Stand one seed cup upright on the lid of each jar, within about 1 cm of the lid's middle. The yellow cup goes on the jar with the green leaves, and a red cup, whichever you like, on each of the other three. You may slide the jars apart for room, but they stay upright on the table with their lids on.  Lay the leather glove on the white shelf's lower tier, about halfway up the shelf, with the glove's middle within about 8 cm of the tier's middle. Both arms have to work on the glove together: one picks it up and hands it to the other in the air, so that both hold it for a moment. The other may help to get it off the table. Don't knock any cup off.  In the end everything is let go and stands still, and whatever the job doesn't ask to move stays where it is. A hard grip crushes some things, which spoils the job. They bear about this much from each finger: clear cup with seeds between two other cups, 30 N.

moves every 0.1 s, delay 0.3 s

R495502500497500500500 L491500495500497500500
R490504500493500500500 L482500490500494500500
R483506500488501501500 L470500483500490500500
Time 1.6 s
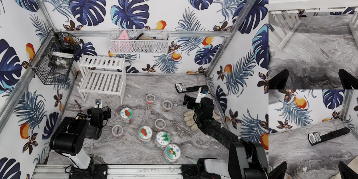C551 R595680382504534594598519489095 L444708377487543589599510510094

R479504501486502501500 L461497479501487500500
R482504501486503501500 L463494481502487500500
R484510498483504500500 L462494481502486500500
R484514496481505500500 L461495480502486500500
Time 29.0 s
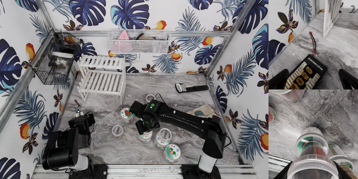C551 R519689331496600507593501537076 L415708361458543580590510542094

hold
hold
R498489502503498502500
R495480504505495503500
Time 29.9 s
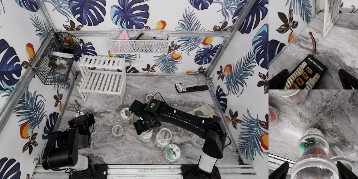C551 R517687332493599509591503541088 L415708361458543580590510542094

R453503519512488505500
R462503516510491504500
R462506513509493504506
R459507510509494505506
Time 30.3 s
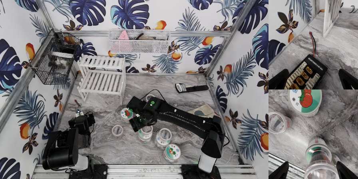C551 R508683337484597517585505553088 L415708361458543580590510542094

R449510509509494505500
R458509507508496504500
R460510502507498504500
R464510500507499504500
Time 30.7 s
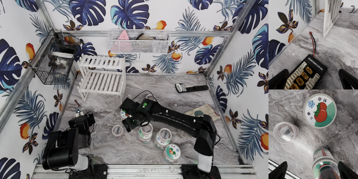C551 R499686339480596521581504558093 L415708361458543580590510542094

R462509498507500505500
R464510498506501505500
R471508500505502504500
R476506501506502504500
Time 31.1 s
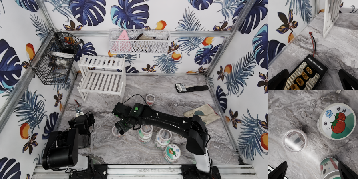C551 R489691338478594524578503562093 L415708361458543580590510542094

R480505501506502505500
R482505500506501505500
R484508499505501504500
R487509499504501502500
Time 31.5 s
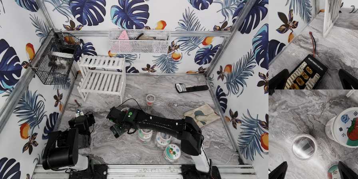C551 R483694336475593527577502563093 L415708361458543580590510542094

R487509499504501502500
R487511498504501502500
R489512498504501501500
R492512499503502501500
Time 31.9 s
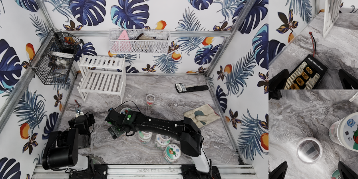C551 R479694335472591530577503564093 L415708361458543580590510542094

R493510501502502501500
R494508502
R495507502
R495507501
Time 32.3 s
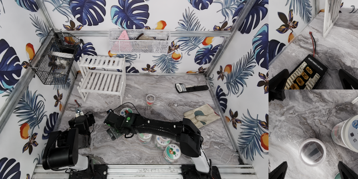C551 R478696334471590531576502565093 L415708361458543580590510542094

R496506501
R498505500
R499502500
R499499500
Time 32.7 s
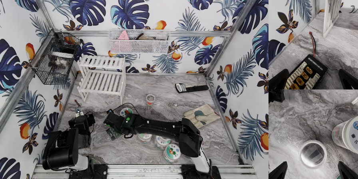C551 R477697335471590533577502564093 L415708361458543580590510542094

hold
hold
hold
R500505501
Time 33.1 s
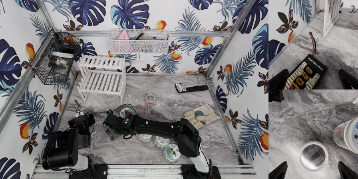C551 R477698335470590533577502563093 L415708361458543580590510542094

R499512503
R499519504
R498524505
R498523506
R498518507
R498512508
R498508507
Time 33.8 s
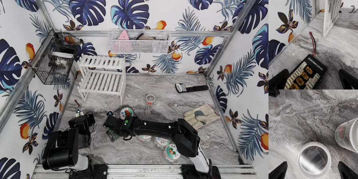C551 R476704335472590533577501563093 L415708361458543580590510542094

R498507506
R499509506
R501511506
R501512506
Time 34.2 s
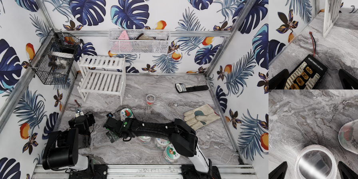C551 R475707335470589533577502563093 L415708361458543580590510542094

R502510505
R501507504500499499495
R501504504500499499495
R501502504500499499494
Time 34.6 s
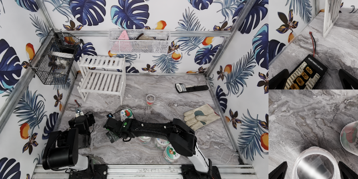C551 R475709336470589533578502563093 L415708361458543580590510542094

R502502504500499499494
R501501504500499500494
R501501504500499500494
R501500503500499500494
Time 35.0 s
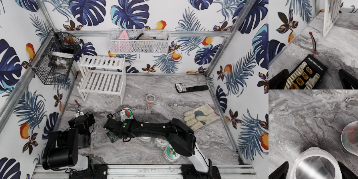C551 R475711336471590533578502563087 L415708361458543580590510542094

R500501500500499500494
R500501498499500500494
R500501498499500500494
R500501498499500500494
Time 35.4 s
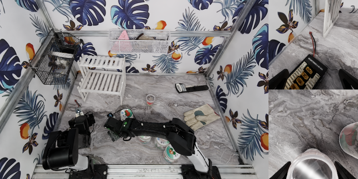C551 R476710338471589534577501563077 L415708361458543580590510542094

R500501499499500500494
R500501499499500500494
R500501499500500500495
R500501499500500500495
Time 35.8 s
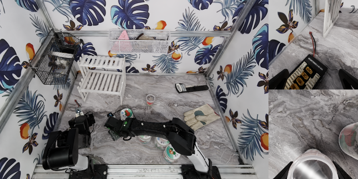C551 R476710338471589534577502563070 L415708361458543580590510542094

R500501499500500500507
hold
hold
hold
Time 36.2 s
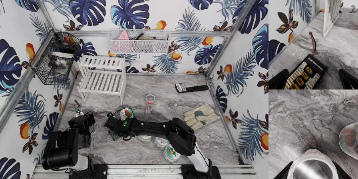C551 R476710338471589534577502563070 L415708361458543580590510542094

R502489499
R503476500500499500500
R509455503500497500500
R515433506500496500500
R520416515501495502500
R515422516502497505500
R519421519503497505500
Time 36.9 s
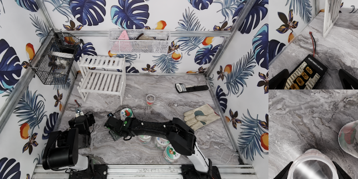C551 R478709336474592531576500565070 L415708361458543580590510542094

R522441521502496503500
R524455524501495501500
R523462524502495502500
R516464518503497503500
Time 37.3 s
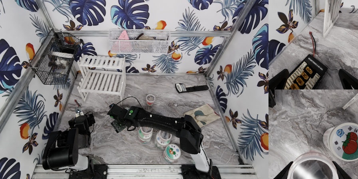C551 R482692344471591531575502566070 L415708361458543580590510542094

R511464515504497505500
R508465513504497506500
R507465513504497506500
R507466514504497506500
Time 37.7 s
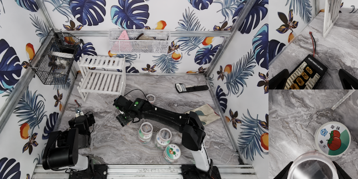C551 R489691351474592528574501567070 L415708361458543580590510542094

R507467514505498506500
R506467513505498506500
R505467511505498506500
R504468511505499506500
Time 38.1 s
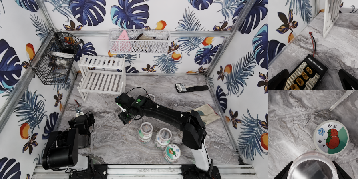C551 R491691353473593526573502569070 L415708361458543580590510542094

R504468511505499506500
R503468509505499506500
R501468507505499506500
R500468505506499506500
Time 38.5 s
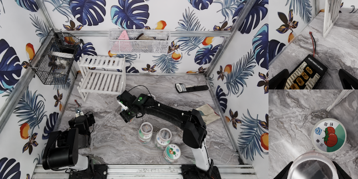C551 R493691356473593526572502569070 L415708361458543580590510542094

R499468504506500506500
R499468504506500506500
R500468505505500506500
R500470505505500506500
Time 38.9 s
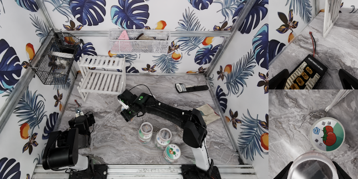C551 R493691356473593526572502570070 L415708361458543580590510542094

R499479504504500504500
R498489503502500502500
R498498502
R499503501
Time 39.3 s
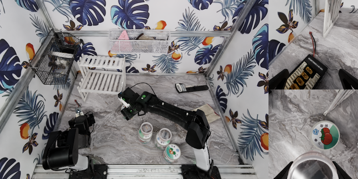C551 R494683357468590529571503570070 L415708361458543580590510542094

R500505501
R500505500
R500505500
R500505500
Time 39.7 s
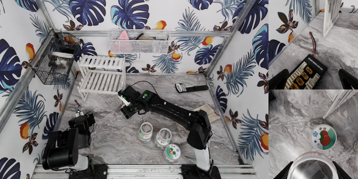C551 R493681357467589530571503570070 L415708361458543580590510542094

R500505500
R500505500
R501506500
R501507500
R501506499
R501505499
R501502499
hold
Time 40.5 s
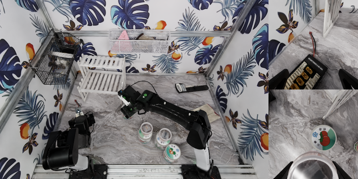C551 R493682358467589530571503570070 L415708361458543580590510542094

hold
R502500508500498500500
R502499515
R502499515500497500500
R501498514500496501500
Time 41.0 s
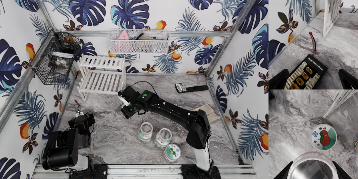C551 R493682358468590530571502570070 L415708361458543580590510542094

R500499509499494501500
R498498507499494501500
R496499506499494502500
R497499505499494501500
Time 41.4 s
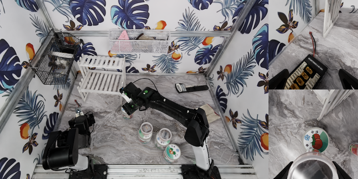C551 R495683364469590531571501570070 L415708361458543580590510542094

R498499505499495501500
R497499506499495502500
R497499504499496502500
R497499502499497502500
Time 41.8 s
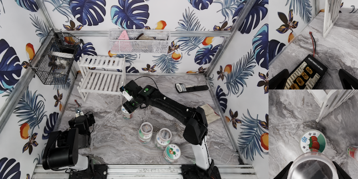C551 R495683367468590529568501573070 L415708361458543580590510542094

R496498500499497502500
R496498498499498502500
R495497498
R495498498
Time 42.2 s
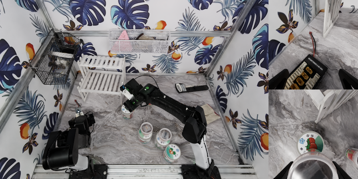C551 R496683369467590529567501574070 L415708361458543580590510542094

R496498498
R497499498
R498500498
hold
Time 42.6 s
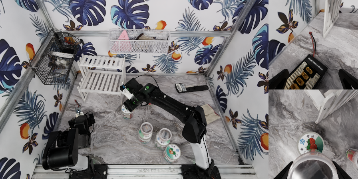C551 R496683369466590528567502575070 L415708361458543580590510542094

hold
hold
R494502502
R490504506
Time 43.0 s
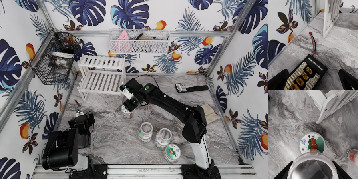C551 R495683368465590527566503575070 L415708361458543580590510542094

R485505508
R486507507
R488507504
R493505502
R496505501
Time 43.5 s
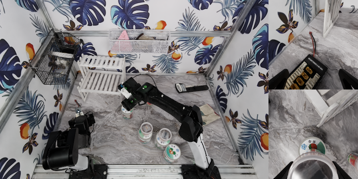C551 R492684371464589528566503575070 L415708361458543580590510542094

R498506500
R498506500
R498508500
R498510500
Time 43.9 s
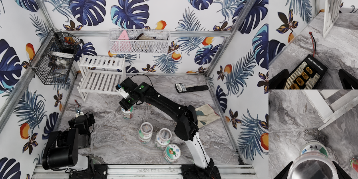C551 R489686372465590527565503576070 L415708361458543580590510542094

R499509501
R499510501
R500509500
R500508500
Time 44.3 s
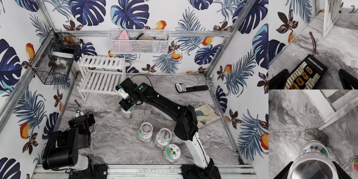C551 R489687372465590527565503576070 L415708361458543580590510542094

R500507500
R500506500
R500506500
R500504500
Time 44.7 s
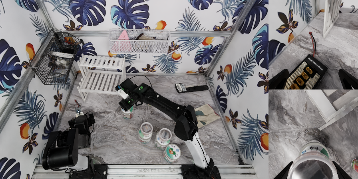C551 R489688372465590527565503576070 L415708361458543580590510542094

hold
hold
hold
hold
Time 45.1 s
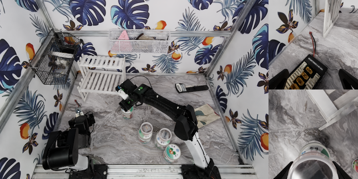C551 R488689372465590527565503576070 L415708361458543580590510542094

hold
R501501499500500499519
R501501499500500499519
R501501499500500499512
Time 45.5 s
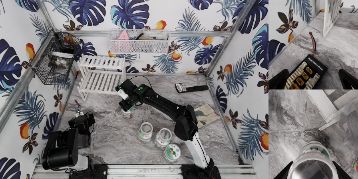C551 R488689372465590527566503575070 L415708361458543580590510542094

hold
R502500501
R502500501
R508493495
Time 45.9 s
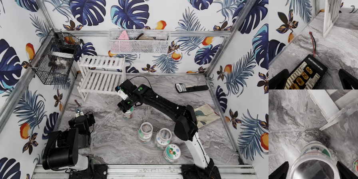C551 R488689372465590527565503576088 L415708361458543580590510542094

R514486490
R527485484
R536475482
R531469487504500505500
R529471499506500507500
R531482509506499507500
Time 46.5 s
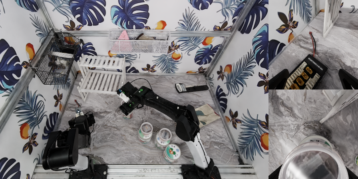C551 R495693366471593522566503575088 L415708361458543580590510542094

R536494510504499505500
R535496516503498504505
R530493522504497505505
R528491527505496506500
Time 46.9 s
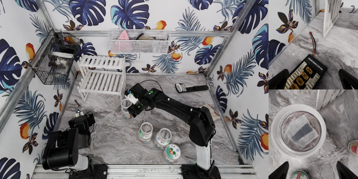C551 R507691365470592525568502574088 L415708361458543580590510542094

R518489519505496505500
R517489522505496505500
R516489527505496505500
R519492532504496505500
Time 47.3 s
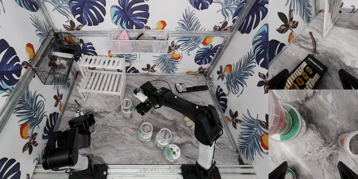C551 R518694371470592525569503572092 L415708361458543580590510542094

R515493527503497504500
R511495528503497503500
R505497526502496503500
R503498525502495503500
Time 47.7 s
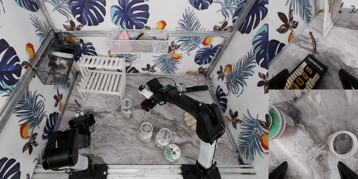C551 R527694380469591527570503572092 L415708361458543580590510542094

R505499523501496503500
R506498520501497502500
R503496515501497502500
R501497512501497502500
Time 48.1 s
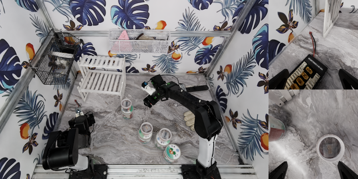C551 R529696386468591528569502573092 L415708361458543580590510542094

R500498509500497502500
R501499509500498502500
R501500510
R502499510
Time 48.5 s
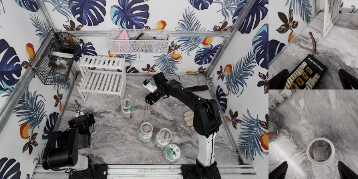C551 R531696390467590529569502573092 L415708361458543580590510542094

R502498511
R500497508
R499496505500498502500
R498495504500498502500
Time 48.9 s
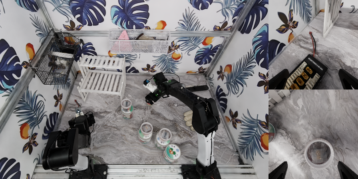C551 R531698392468590528569502572092 L415708361458543580590510542094

R498495504
R498496503
R499497502
R499497502
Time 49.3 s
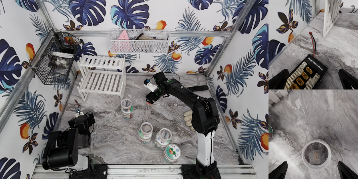C551 R532698393468590529569502572092 L415708361458543580590510542094

R500498501
hold
hold
hold
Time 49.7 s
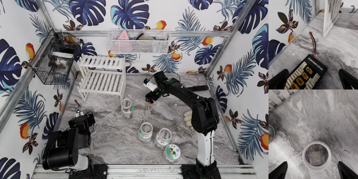C551 R531697394466590528568503573092 L415708361458543580590510542094

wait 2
R500502501
R501505502
R501512505
R502519507
R500523508
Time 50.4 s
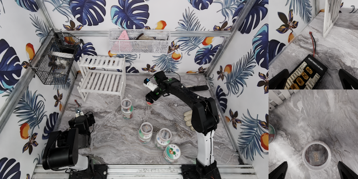C551 R531697394466590527568504574092 L415708361458543580590510542094

R499524506
R498522503
R498519502
R499516503
